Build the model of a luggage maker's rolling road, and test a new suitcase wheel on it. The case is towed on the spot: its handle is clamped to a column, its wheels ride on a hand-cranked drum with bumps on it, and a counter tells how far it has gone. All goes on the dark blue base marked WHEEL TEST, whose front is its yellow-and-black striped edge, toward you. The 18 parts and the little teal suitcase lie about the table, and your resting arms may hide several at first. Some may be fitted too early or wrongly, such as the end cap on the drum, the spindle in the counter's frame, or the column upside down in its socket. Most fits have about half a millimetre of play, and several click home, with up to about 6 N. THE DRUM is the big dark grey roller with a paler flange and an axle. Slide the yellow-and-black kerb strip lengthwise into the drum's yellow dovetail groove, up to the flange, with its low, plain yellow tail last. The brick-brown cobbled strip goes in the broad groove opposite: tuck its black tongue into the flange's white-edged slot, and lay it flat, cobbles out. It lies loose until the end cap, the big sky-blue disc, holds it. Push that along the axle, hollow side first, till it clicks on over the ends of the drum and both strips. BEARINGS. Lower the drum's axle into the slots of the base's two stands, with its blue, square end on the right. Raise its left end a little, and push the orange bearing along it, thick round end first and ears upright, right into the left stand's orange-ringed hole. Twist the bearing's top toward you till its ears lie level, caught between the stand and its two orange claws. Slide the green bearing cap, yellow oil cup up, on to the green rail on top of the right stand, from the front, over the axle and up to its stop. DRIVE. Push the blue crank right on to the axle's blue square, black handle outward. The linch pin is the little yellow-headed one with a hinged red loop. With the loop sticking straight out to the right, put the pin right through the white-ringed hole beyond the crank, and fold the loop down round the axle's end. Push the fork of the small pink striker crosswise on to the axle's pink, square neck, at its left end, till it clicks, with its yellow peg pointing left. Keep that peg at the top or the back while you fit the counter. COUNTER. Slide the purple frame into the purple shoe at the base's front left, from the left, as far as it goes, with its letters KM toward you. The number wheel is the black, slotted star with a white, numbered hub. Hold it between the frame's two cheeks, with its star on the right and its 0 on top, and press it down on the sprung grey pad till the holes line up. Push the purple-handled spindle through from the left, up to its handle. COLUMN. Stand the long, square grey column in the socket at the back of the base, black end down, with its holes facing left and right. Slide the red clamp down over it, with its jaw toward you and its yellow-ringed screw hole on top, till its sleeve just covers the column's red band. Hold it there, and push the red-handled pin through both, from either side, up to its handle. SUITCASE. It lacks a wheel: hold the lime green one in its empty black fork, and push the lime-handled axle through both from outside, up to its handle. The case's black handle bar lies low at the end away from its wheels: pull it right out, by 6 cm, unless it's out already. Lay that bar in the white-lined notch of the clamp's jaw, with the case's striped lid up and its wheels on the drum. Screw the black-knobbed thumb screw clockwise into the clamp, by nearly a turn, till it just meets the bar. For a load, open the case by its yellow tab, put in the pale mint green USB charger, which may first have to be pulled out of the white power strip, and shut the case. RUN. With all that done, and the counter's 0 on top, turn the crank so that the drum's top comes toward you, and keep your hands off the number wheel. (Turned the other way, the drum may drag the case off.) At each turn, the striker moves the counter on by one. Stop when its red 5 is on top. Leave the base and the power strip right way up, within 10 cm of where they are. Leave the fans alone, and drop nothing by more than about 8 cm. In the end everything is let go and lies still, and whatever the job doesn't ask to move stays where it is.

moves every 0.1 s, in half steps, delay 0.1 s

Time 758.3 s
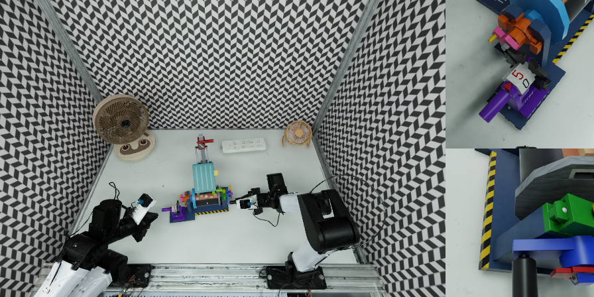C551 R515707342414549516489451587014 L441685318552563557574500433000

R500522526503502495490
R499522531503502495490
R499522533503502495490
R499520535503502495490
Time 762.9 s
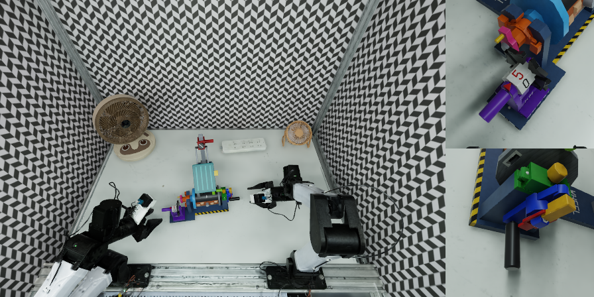C551 R528700345415550518487448585050 L441685318552563557574500433049

hold
hold
hold
hold
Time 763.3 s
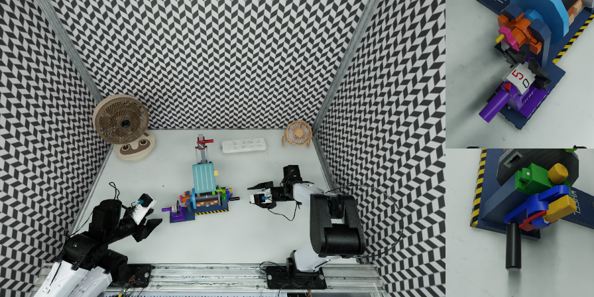C551 R528699345415550518487449585050 L441685318552563557574500433049

hold
hold
hold
hold
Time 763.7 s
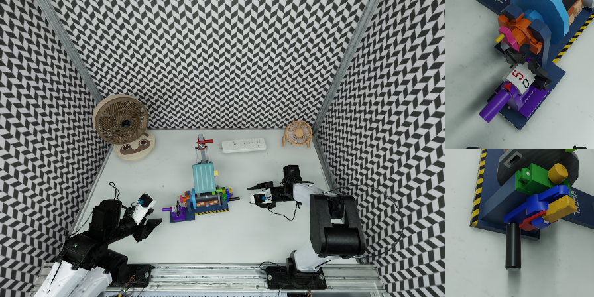C551 R528699345415550518487449585050 L441685318552563557574500433049

hold
hold
hold
hold
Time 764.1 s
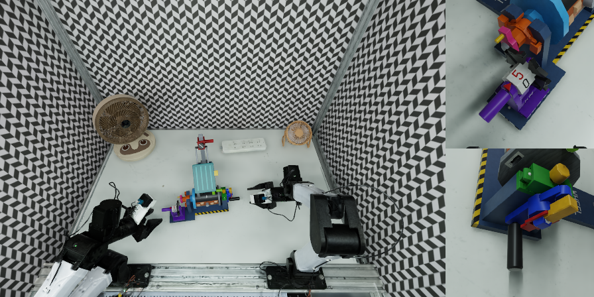C551 R528700344415550518487449585050 L441685318552563557574500433049

done
